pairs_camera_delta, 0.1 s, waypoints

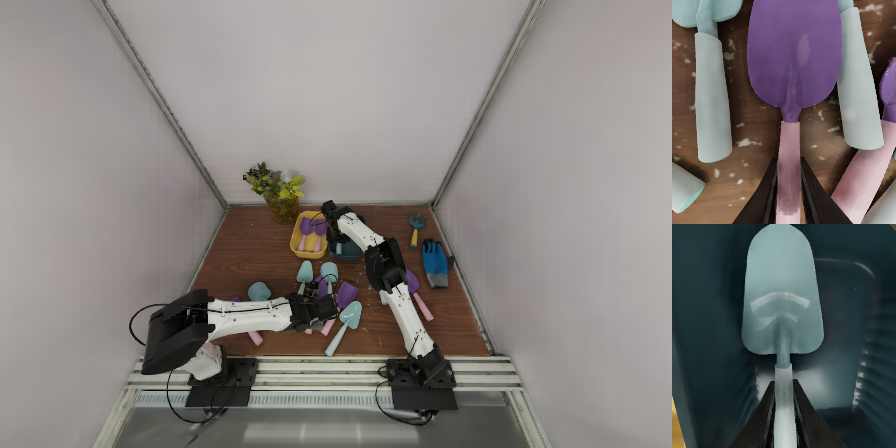R 15 77 934, 5 41 91, 100 3 -7, 20. L -87 337 737, 3 39 92, 99 11 -8, 23. Camera 800, -2 -64 -77

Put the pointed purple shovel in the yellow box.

R: position x=+0 y=-3 z=+3 rotation rx=+1.2 ry=-0.2 rz=+0.5 grip=+15 | L: position x=+4 y=-11 z=-10 rotation rx=+0.0 ry=+0.2 rz=-0.4 grip=-23
